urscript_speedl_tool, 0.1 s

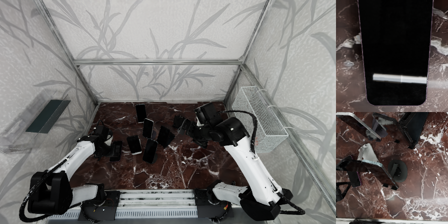R 91 556 328, -42 82 39, 80 54 -26, 93. L -352 814 348, 1 98 18, 100 -2 6, 93. Camera 890, 0 76 64, 100 0 0

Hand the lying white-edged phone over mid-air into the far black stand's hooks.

speedl(in_tool([0.000, 0.000, 0.000, 0.00, 0.00, 0.00]), a=5) # right
rq_move(2) # right
speedl(in_tool([-0.047, 0.011, 0.090, -0.04, -0.02, 0.02]), a=5) # left
rq_move(3) # left
